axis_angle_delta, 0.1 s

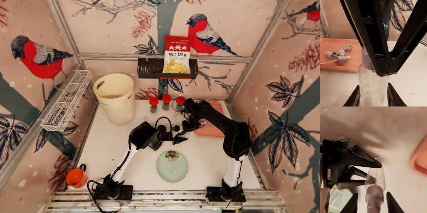R 337 -118 120, -1 11 -99, 37 -92 -10, 41. L 337 -113 50, 7 -100 -5, -100 -7 0, 35. Camera -153 78 916, 66 -1 -75, 1 -100 3

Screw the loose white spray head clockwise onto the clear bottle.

right position: 0.1 -0.2 -0.4; rotation: -0.04 -0.14 0.99 11.2; gripper: 1.4
left position: -0.1 0.1 -0.3; rotation: 0.75 -0.25 -0.62 0.6; gripper: 1.4
